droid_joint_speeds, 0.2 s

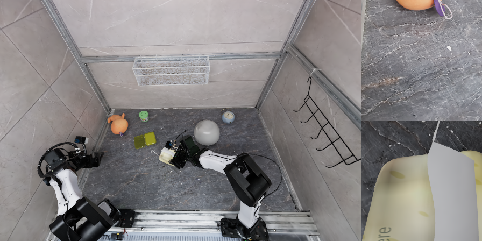R joints 42 105 58 -1 -19 -20, 304 46 74, 26 67 -70, 94 -35 1, 66. L joints 51 59 42 -35 37 38, 246 447 176, 78 0 -63, 0 -100 0, 94. Camera -99 -57 876, 64 8 -76, 8 -100 -4

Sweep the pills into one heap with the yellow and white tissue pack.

[-0.16, -0.34, -0.55, 0.11, -0.34, -0.46, 0.72, 0.00, 0.00, 0.00, 0.00, 0.00, 0.00, 0.00]
